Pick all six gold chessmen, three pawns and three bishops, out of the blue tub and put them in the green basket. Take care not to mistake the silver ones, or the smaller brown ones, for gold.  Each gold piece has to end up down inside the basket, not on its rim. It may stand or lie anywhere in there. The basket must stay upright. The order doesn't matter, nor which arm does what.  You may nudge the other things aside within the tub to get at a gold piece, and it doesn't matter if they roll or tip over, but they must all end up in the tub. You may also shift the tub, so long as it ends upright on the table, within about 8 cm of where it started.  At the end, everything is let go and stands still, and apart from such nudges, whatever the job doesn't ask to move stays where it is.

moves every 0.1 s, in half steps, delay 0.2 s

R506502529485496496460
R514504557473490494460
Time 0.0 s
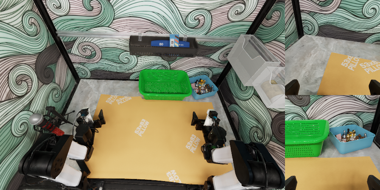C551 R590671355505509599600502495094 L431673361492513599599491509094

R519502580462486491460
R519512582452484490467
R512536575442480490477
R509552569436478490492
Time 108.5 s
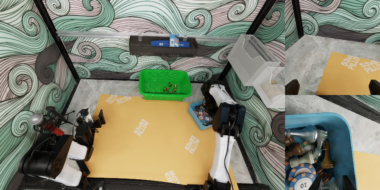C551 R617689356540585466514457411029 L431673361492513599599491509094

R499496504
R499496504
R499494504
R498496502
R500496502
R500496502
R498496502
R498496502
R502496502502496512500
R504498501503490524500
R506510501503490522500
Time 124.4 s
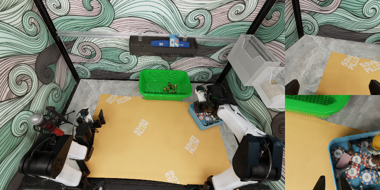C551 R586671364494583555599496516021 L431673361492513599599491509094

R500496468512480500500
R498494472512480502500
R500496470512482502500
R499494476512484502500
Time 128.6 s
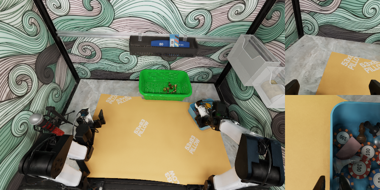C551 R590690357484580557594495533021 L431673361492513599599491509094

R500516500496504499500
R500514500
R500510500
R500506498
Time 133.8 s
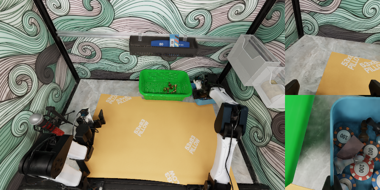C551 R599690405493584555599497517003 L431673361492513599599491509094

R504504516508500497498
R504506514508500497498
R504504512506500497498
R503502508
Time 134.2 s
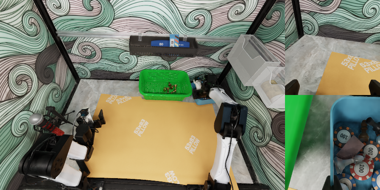C551 R599691406493582556599497517003 L431673361492513599599491509094

R503502506
R503502506
R503502506
R503502506
R503502506
R503502506
R503500504
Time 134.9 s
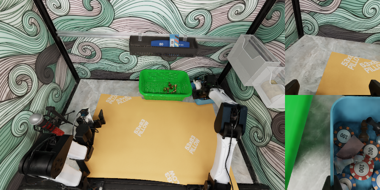C551 R599691407493582557599496517003 L431673361492513599599491509094

R503500504
R503500504
R503500504
R503500504
R503500504
R503500504
R503500504
R503500504
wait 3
R502500502500500500518
R502500502500500500518
R500500498498500502514
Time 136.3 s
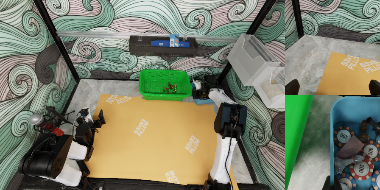C551 R599691408494581558598495517005 L431673361492513599599491509094

R495492493497502506500
R495486493499502506500
R495488491499502506500
R495474480497500506500
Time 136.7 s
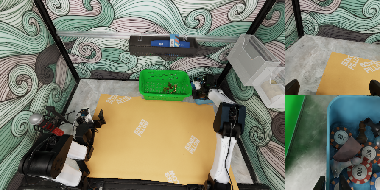C551 R600693409496581559598492517020 L431673361492513599599491509094

R494460471499500506500
R496438458
R497416448
R501392433504500503512
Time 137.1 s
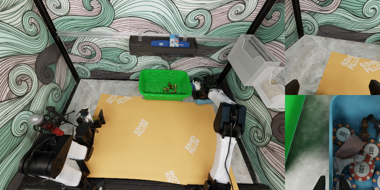C551 R600693407495582557598494517020 L431673361492513599599491509094

R505384417502500502512
R507392398500500502506
R505402388
R503440415
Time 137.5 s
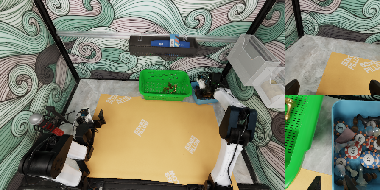C551 R600678398495581558598494516032 L431673361492513599599491509094

R499474450
R497500476
R493516481492498503500
R496514482494498503500
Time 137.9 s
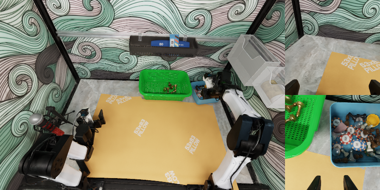C551 R601666388496580560599494516032 L431673361492513599599491509094

R496512484
R496506488
R499496494
R500492498
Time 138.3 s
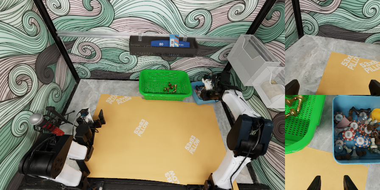C551 R600668386494582557599495516032 L431673361492513599599491509094

R502490498
R502490500
R502490500
R500494502
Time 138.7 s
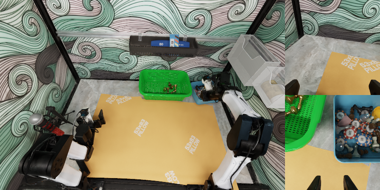C551 R600669385494582557598496517032 L431673361492513599599491509094

hold
hold
hold
hold
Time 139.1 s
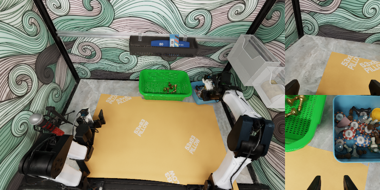C551 R600667385494581558598496517032 L431673361492513599599491509094

hold
hold
hold
hold
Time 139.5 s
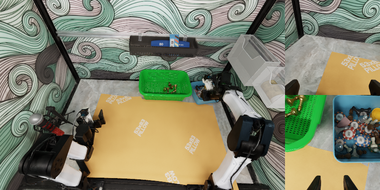C551 R600667385494581558598496517032 L431673361492513599599491509094

hold
hold
hold
hold
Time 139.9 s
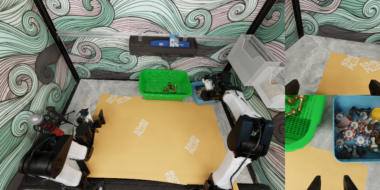C551 R600667385494581558598496517032 L431673361492513599599491509094

hold
hold
hold
hold
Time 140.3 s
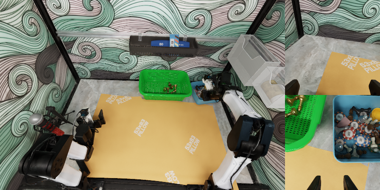C551 R600667385494581558598496517032 L431673361492513599599491509094

done
